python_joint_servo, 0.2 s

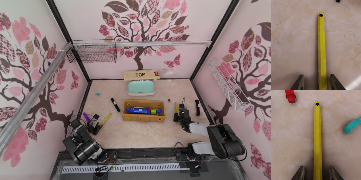R joints 9 78 15 16 11 11, 297 -295 16, 70 -10 -70, -13 -99 0, 39. L joints 45 78 24 -22 43 70, 224 366 22, 60 -36 -71, -52 -86 0, 39. Camera -128 71 888, 64 -1 -77, -2 -100 -1
right.servo_j([0.152, 1.353, 0.267, 0.282, 0.197, 0.199])
right.gripper.move(0.039)
left.servo_j([0.780, 1.354, 0.411, -0.385, 0.748, 1.221])
left.gripper.move(0.039)

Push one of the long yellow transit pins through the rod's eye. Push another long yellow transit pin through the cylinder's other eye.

right.servo_j([0.144, 1.369, 0.265, 0.300, 0.191, 0.192])
right.gripper.move(0.038)
left.servo_j([0.769, 1.364, 0.379, -0.356, 0.747, 1.221])
left.gripper.move(0.038)
